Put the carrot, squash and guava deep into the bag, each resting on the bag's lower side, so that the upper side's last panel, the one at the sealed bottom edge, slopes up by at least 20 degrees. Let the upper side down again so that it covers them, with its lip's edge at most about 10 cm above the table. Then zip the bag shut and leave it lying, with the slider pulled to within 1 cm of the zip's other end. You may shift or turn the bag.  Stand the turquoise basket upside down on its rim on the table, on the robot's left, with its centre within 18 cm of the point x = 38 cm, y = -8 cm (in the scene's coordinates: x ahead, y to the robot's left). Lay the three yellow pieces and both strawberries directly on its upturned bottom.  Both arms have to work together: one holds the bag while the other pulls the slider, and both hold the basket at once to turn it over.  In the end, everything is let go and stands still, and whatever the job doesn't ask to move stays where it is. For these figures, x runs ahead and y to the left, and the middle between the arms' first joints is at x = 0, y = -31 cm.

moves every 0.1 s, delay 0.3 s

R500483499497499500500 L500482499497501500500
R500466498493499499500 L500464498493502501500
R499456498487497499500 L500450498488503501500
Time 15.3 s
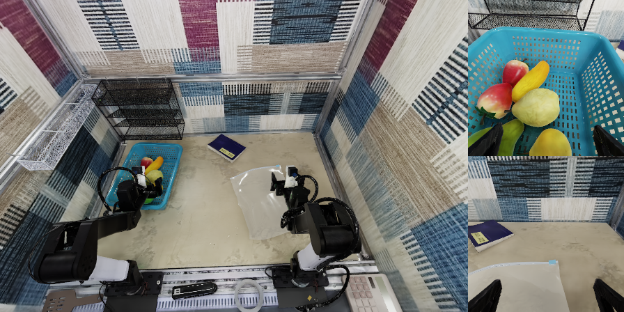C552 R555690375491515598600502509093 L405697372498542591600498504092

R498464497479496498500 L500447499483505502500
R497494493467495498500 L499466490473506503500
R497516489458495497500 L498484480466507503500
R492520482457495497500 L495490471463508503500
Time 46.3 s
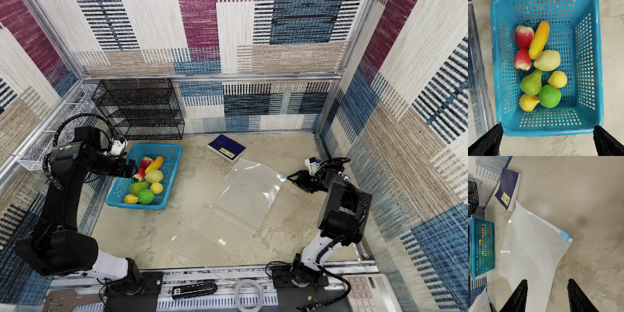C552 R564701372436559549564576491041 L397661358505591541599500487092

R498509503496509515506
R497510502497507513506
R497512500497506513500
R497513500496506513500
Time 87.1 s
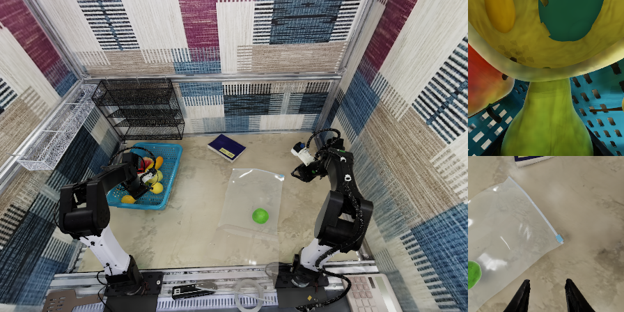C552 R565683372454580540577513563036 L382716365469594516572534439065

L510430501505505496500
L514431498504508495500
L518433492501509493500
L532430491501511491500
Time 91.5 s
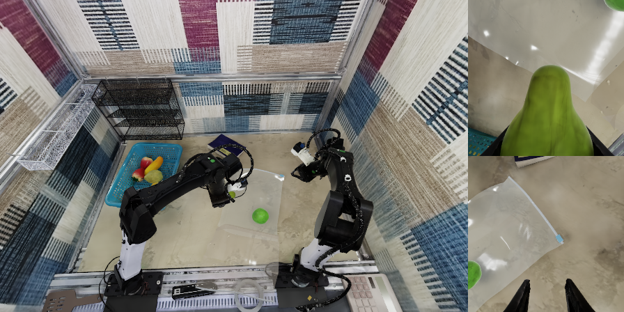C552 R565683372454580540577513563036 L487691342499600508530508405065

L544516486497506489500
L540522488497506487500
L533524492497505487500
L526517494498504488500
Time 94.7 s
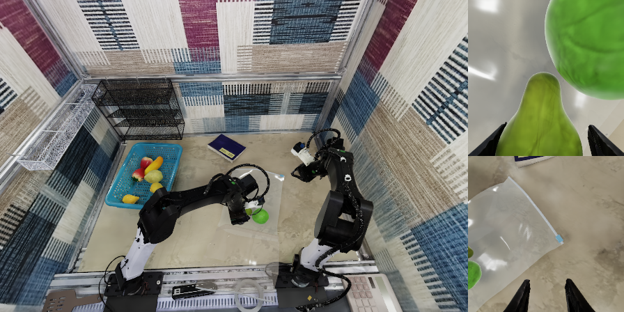C552 R565683372454580540577513563036 L505715336513599503521500402081

L499502500
L499502500
L499502500
L499502501
L499502501
L499502501
hold
L498478500
L497454500
L487435505501502499500
L477424510503503497500
L462441512502503498500
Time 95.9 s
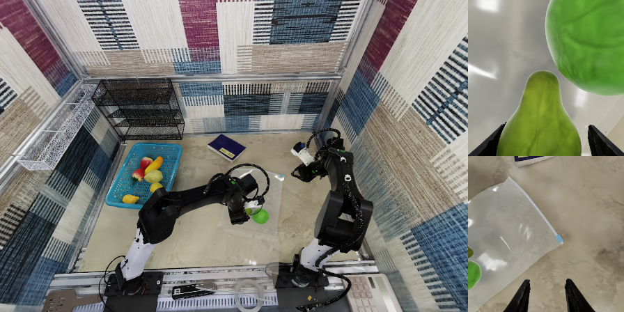C552 R565683372454580540577513563036 L505713336511599502521500402081

L454460517502503498500
L453478519501503499500
L465493511499504500500
L470496510499505499500
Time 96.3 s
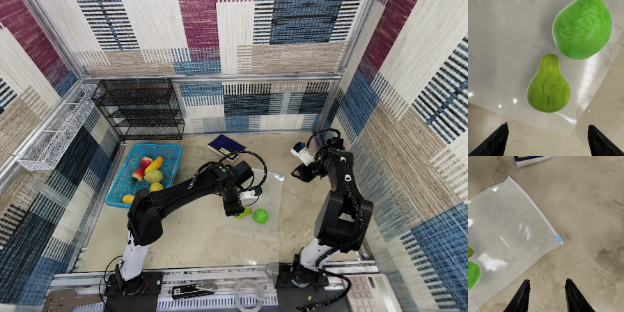C552 R565683372454580540577513563036 L500694339516599506519503402081

L469496512500505497500
L464493514501505496500
L472490515502504495500
L473489517503504494500
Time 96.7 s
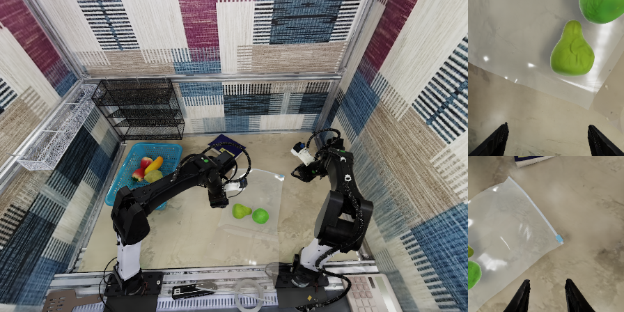C552 R565683372454580540577513563036 L485692344514599506517503401081

L473491516503505494500
L467493516502506494500
L474493515502505495500
L474492516502505495500
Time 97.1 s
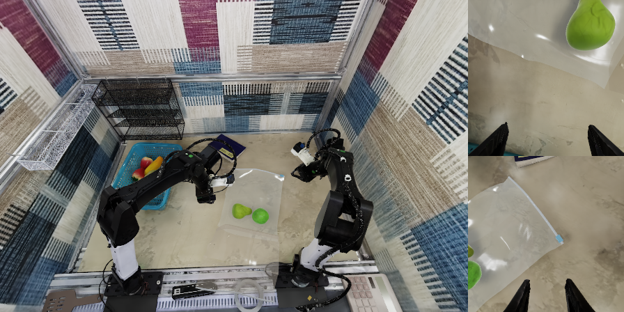C552 R565683372454580540577513563036 L474690349516598508515505401081

L474493515502506495500
L468493516502506494500
L473493513502505495500
L473492514503505495500
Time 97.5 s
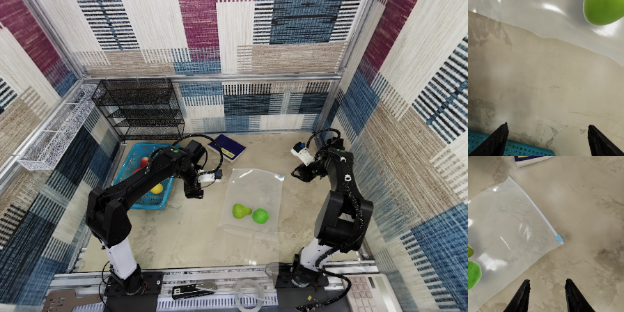C552 R565683372454580540577513563036 L463689354518598509513507401081

L473492514503506494500
L468493515502506494500
L473494513502505495500
L473493512502505495500
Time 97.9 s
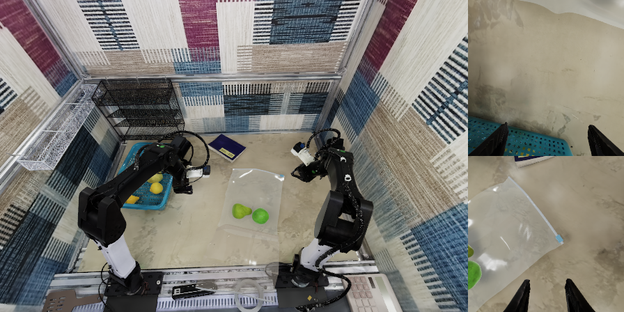C552 R565683372454580540577513563036 L452688359520597510511508401081

L473492513502506494500
L469491515502506494500
L474491514502505494500
L475492515502506495500
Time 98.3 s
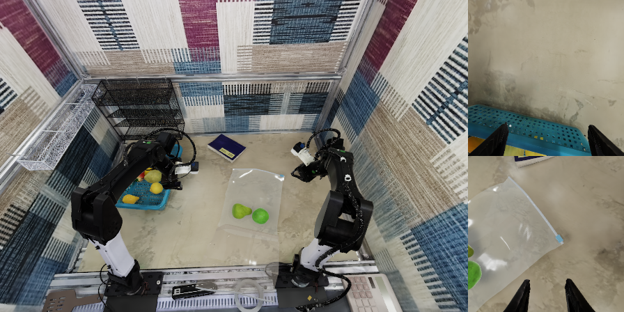C552 R565683372454580540577513563036 L441688363522597512509510401081

L475495515500507495500
L470497518500506494500
L474500515499505495500
L474502513499505495500
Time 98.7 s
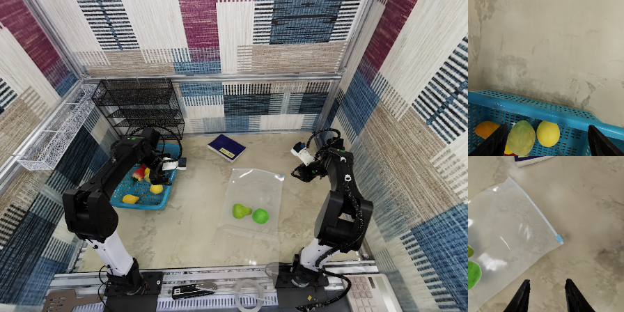C552 R565683372454580540577513563036 L430684368524596515507514401081

L474500513499506494500
L470499517500506493500
L475500514499505494500
L474502513499505494505
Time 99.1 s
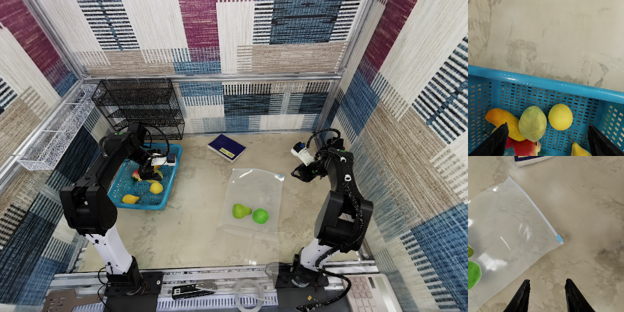C552 R565683372454580540577513563036 L419683373526595516505516401081

L475502513499506493505
L473502514499506493500
L475503511499504493500
L483511507498503494500
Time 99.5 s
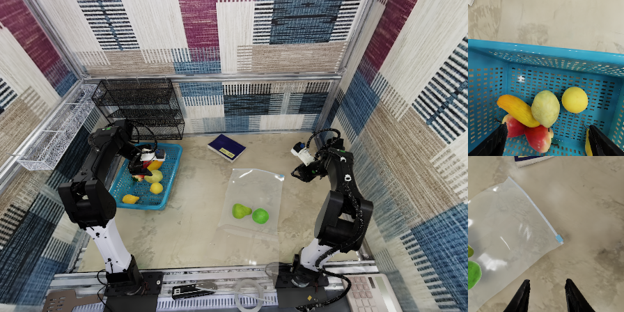C552 R565683372454580540577513563036 L408682379528594518502518402085

L492516503497503494500
L496519504497503494500
L497519506498502494500
L495516507499501495500
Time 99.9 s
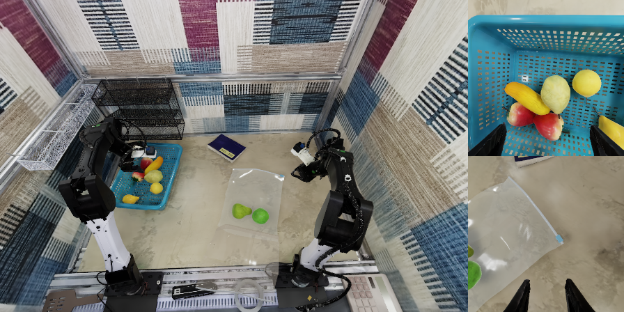C552 R565683372454580540577513563036 L399684382529594519501519402085

L496514507499500495500
L497513507499500495500
L497513507499500495500
L497513507500500495500
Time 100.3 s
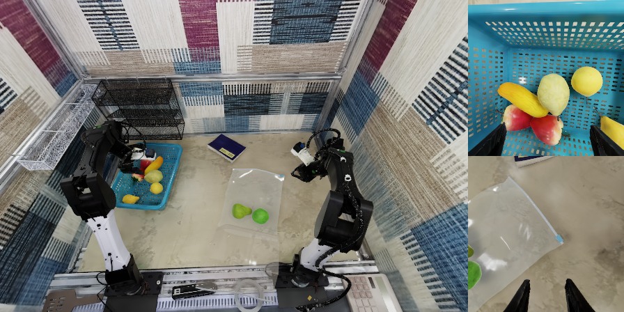C552 R565683372454580540577513563036 L398687383530594516499517402085

L497510507500500495500
L499508506500500495500
L500508504499500495500
L501506504500500495500
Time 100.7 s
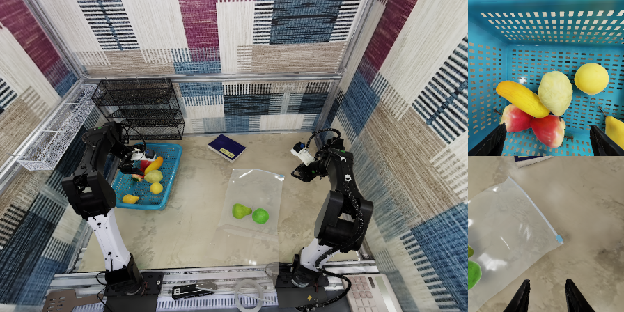C552 R565683372454580540577513563036 L396690384530594517499518402085

L501505504500500495500
L501505504500500495500
L501505503499499495500
L501504503499499496500
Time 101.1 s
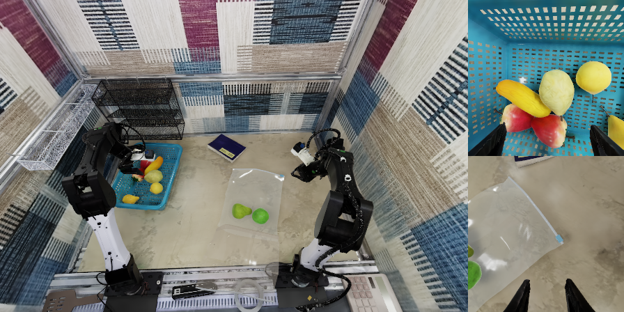C552 R565683372454580540577513563036 L396690384530594516498518402085

L502503501
L502500500
L502499499
hold
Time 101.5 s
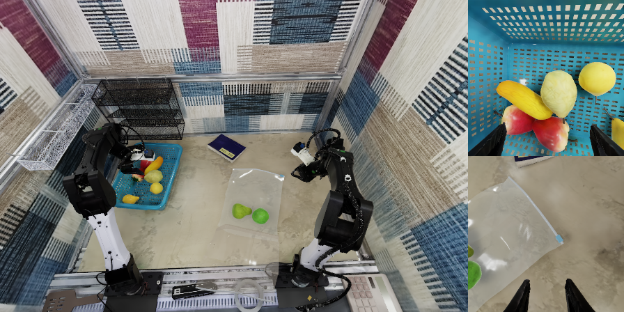C552 R565683372454580540577513563036 L396692385533593516500518402085

hold
hold
hold
hold
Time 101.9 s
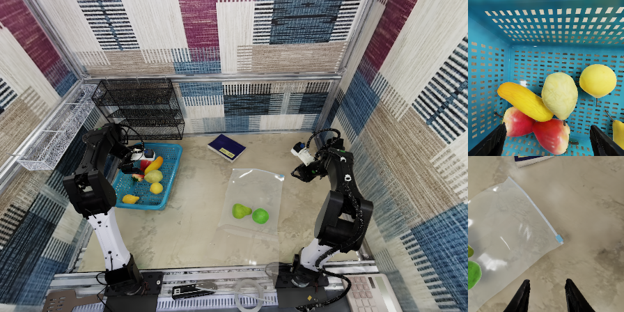C552 R565683372454580540577513563036 L396692385534593516500517402085

hold
L502515500500503500500
L504530500500506500500
L505533499500506500500
L506537501501506500500
L506535505503506501500
L507535506503506501500
L507526506503506501500
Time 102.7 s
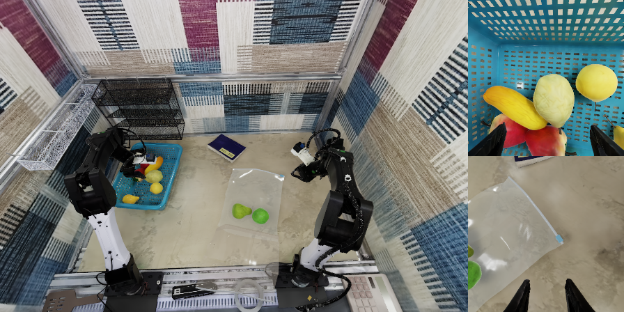C552 R565683372454580540577513563036 L397699384535593513497515401085

L506523506502504501500
L505521504502503500500
L505521502
L506521500
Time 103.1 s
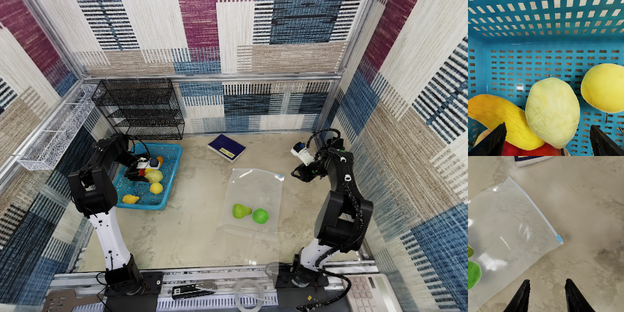C552 R565683372454580540577513563036 L398707385535593513494516402085

L507519501
L507517501
L507516501
L506517500
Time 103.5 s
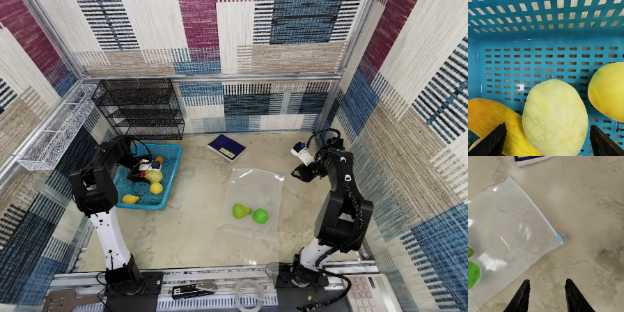C552 R565683372454580540577513563036 L398711386535593514494517402085

L506516499
L506513499
L506510498
L505509498
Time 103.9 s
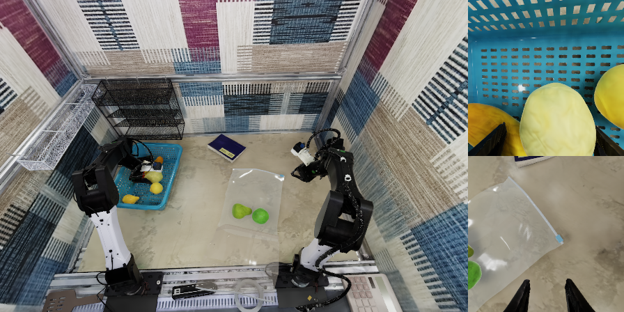C552 R565683372454580540577513563036 L398714386535593515493518402085

L505509497
L505509497
L504508497
L502506498
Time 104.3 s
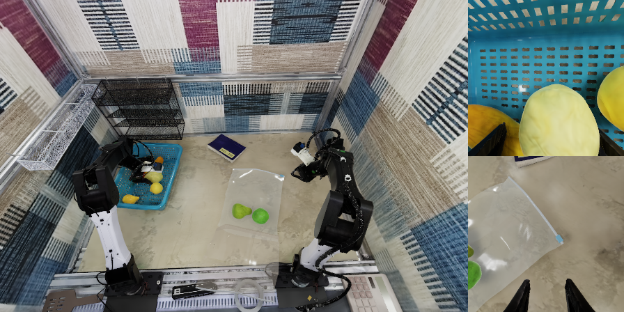C552 R565683372454580540577513563036 L399715387535592515493518402085

L500504498
L499503499
L498502499
L498502499
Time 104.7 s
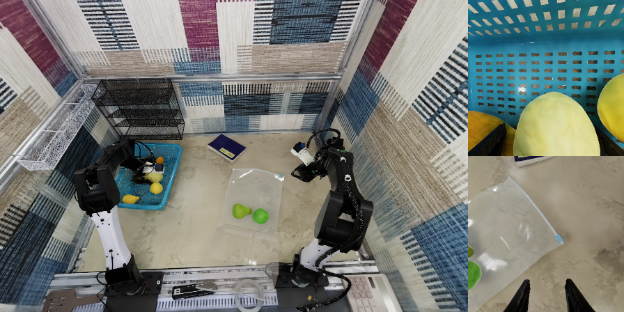C552 R565683372454580540577513563036 L400716386536592514492518402085

L498502499
L498502499
L498502499
L498501499
L499501499
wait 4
L499501499499500501495
L499501499500500501495
L498501499500500501492
L498500499500500501492
L499499500500500501492
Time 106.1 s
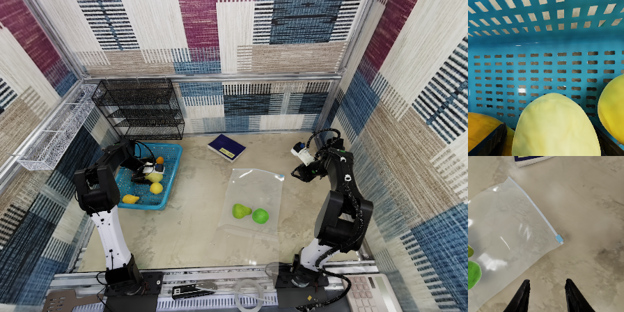C552 R565683372454580540577513563036 L401717386536592514492518402081

L500499501500500500492
L500498501500500500492
L501497501501500500492
L501497501501500500492
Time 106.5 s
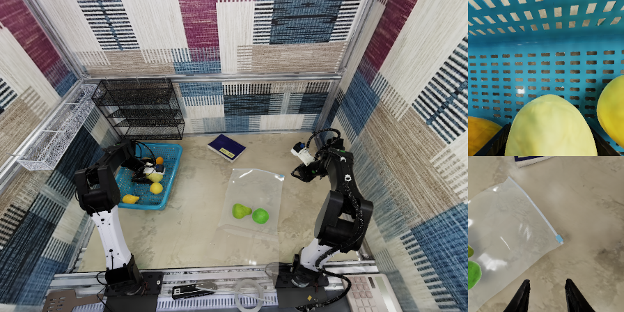C552 R565683372454580540577513563036 L400717386535593513491517402072

L501496501501500500492
L500496501501500499492
L501496501501500499492
L501496501501500499492
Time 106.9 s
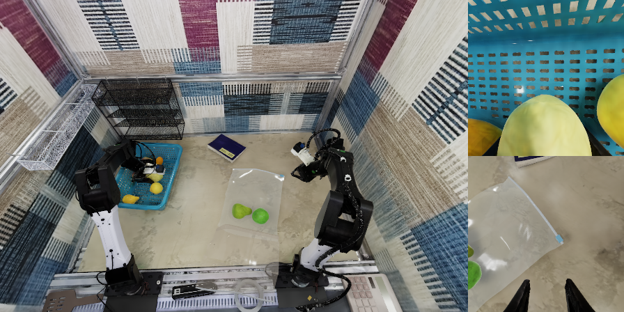C552 R565683372454580540577513563036 L400718386535593513491517402061

L501497501501500499495
L501496501501500499495
L499474500501500499506
L496452499
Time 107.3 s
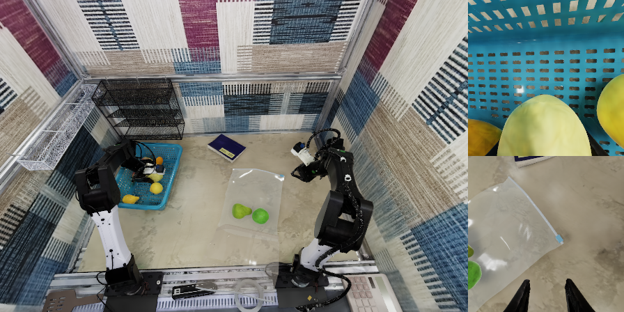C552 R565683372454580540577513563036 L400718386535593513491517402058

L493431500501494499500
L491419500503488500500
L490414495502483500500
L491413492501480499500
